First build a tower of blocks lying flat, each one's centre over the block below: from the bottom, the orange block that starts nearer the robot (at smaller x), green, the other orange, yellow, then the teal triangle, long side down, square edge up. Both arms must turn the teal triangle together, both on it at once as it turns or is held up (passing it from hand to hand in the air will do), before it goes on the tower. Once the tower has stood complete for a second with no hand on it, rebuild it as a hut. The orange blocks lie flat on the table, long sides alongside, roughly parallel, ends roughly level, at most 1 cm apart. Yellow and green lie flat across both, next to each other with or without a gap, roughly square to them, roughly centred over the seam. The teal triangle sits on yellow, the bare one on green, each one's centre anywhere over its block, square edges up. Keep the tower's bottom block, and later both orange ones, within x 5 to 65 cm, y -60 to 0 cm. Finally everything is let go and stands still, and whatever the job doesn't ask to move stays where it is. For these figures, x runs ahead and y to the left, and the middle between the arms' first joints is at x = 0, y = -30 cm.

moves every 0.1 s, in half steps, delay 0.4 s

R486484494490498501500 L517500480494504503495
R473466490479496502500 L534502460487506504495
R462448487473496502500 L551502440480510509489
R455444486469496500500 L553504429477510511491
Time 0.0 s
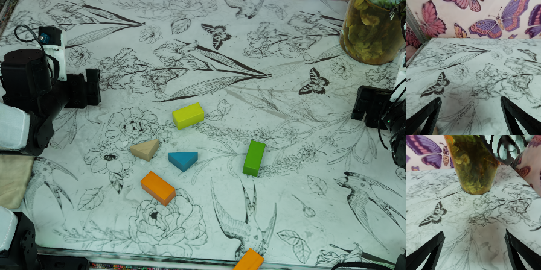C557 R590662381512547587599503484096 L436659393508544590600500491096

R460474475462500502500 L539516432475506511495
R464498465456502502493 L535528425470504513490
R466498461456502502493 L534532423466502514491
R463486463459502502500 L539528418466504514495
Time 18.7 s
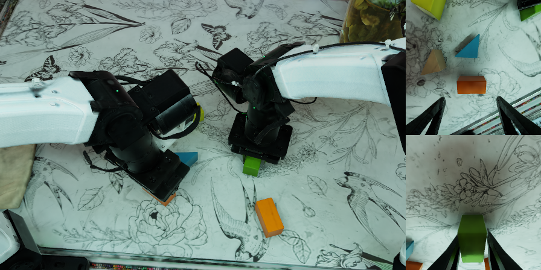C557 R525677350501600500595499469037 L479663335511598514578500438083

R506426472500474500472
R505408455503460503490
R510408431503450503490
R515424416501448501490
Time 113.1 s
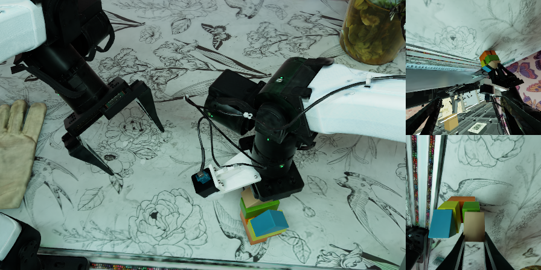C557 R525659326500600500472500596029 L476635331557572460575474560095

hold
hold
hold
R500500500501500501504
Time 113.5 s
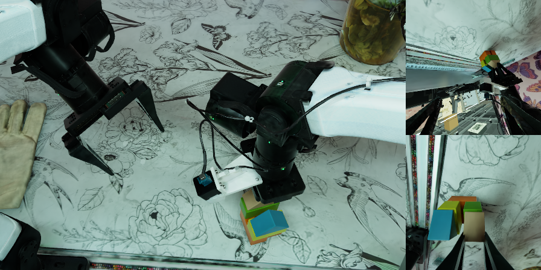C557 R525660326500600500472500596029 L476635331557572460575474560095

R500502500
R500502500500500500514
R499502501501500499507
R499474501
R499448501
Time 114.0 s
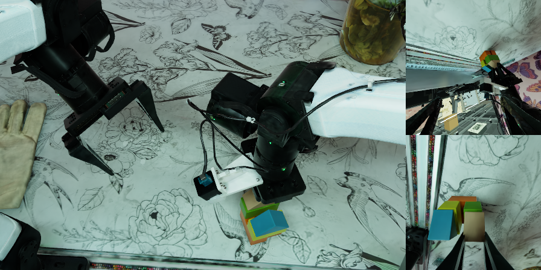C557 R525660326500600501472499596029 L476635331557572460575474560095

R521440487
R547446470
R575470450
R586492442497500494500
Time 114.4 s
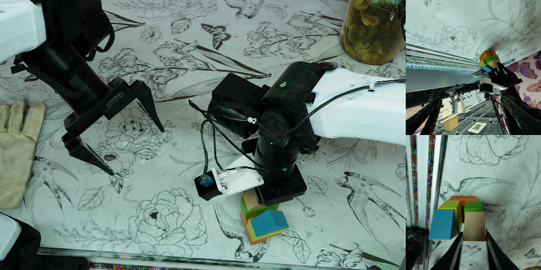C557 R525658326500600500472500596036 L476635331557572460575474560095

R575504450494500492500
R566508456496500493533
R558508459497500494533
R556510460497500494518
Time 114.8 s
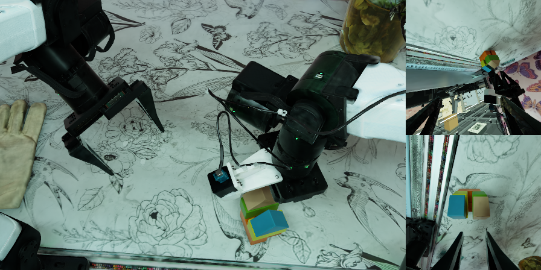C557 R533651321497600503472496596036 L476635331557572460575474560095

R545506469
R538506476499500496527
R532506479497500494528
R531504480497500494515
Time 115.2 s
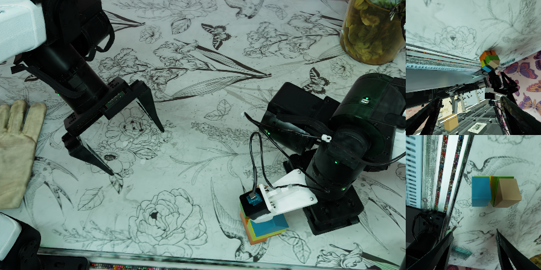C557 R541652315498600502472497596068 L476635331557572460575474560095

R525504483
R524504484
R523504486
R523504486
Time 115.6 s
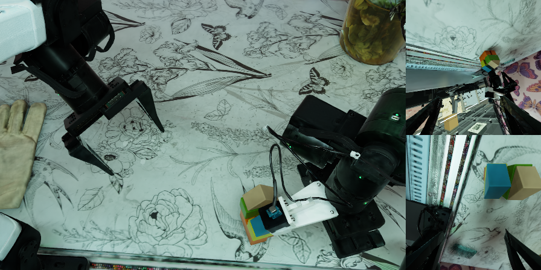C557 R547652310498600502472497596095 L476635331557572460575474560095

R523504486
R518504490
R513504493
R508504494
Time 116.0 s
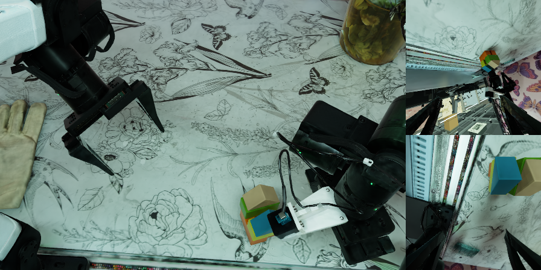C557 R549652309498600502472497596095 L476635331557572460575474560095

R507504496
R507504496
R508502497
R506502497
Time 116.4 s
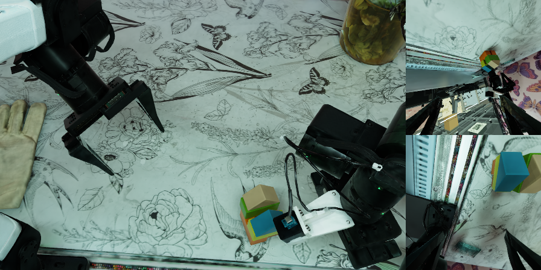C557 R551652308498600502472498596095 L476635331557572460575474560095

R504502499
hold
hold
hold
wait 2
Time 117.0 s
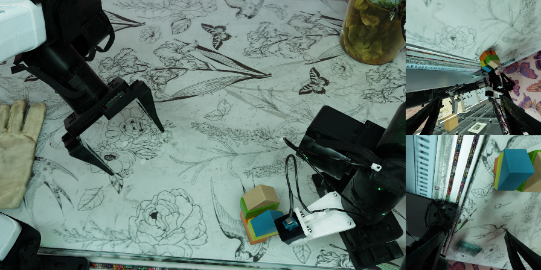C557 R551653307500600501472499596095 L476635331557572460575474560095

hold
hold
hold
hold
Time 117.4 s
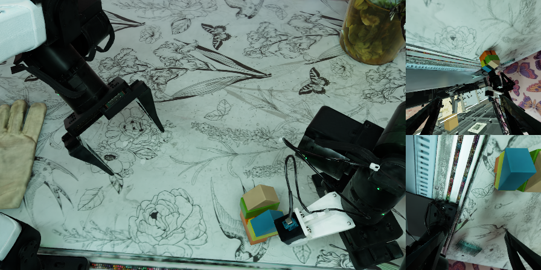C557 R551653307500600501472499596095 L476635331557572460575474560095

hold
hold
hold
hold
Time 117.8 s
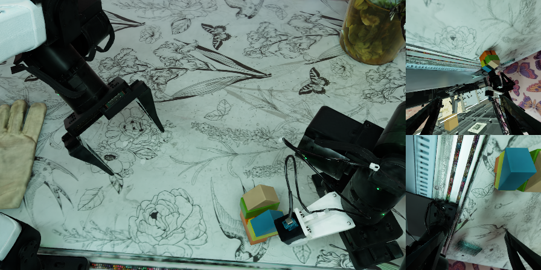C557 R551653307500600501472499596095 L476635331557572460575474560095

hold
hold
hold
hold
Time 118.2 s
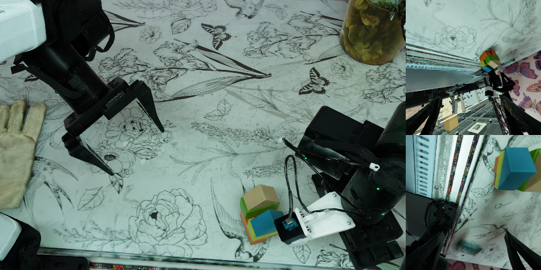C557 R552653307500600501472499596095 L476635331557572460575474560095

done
